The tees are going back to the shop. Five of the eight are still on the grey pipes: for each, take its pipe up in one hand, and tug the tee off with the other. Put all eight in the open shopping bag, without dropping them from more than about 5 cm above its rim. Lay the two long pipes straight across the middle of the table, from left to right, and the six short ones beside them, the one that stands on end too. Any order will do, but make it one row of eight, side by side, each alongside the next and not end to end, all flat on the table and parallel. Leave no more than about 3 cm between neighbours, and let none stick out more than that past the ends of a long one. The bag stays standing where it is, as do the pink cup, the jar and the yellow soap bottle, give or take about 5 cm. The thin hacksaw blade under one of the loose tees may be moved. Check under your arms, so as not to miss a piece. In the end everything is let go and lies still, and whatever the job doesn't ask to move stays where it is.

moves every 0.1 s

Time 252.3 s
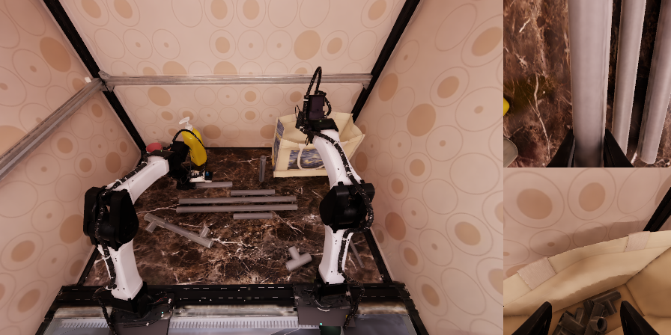C550 R564620419529548583595498468066 L437677370519596521503521402026

L528491477
L528491476499497501490
L527492474498497501490
L528491475498497501490
L528493474498497501490
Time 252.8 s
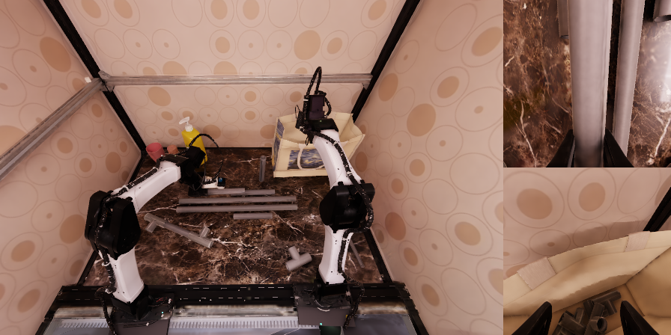C550 R564620419529548583595498468066 L451676361520597517503517401026

L527494473498497501490
L527495473498497501490
L527495473498497501490
L527494474498497501490
L527495474498497501490
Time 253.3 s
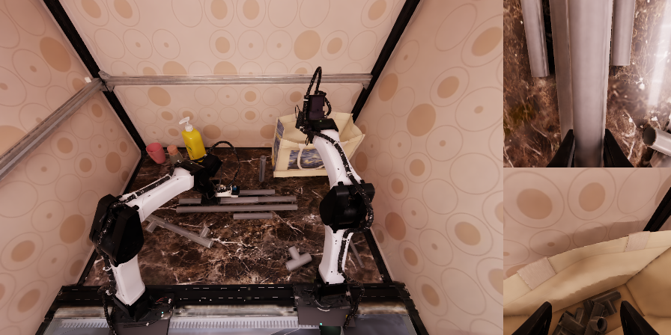C550 R564620419529548583595498468066 L464676351520597512502512401026

L527496474498497501490
L526497475498497501490
L526499475498497501490
L526502476498497501490
L527506476498497501490
